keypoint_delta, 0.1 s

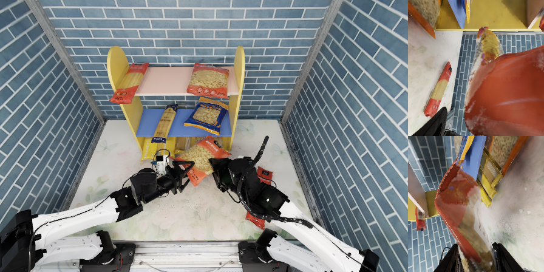R 35 605 363, -53 43 73, 19 90 -38, 43. L -49 625 356, 78 17 60, 12 -98 12, 73. Camera 881, 0 77 64, 100 0 0

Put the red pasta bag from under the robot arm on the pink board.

R499500500508540484492462517 L502489503494531494507449507
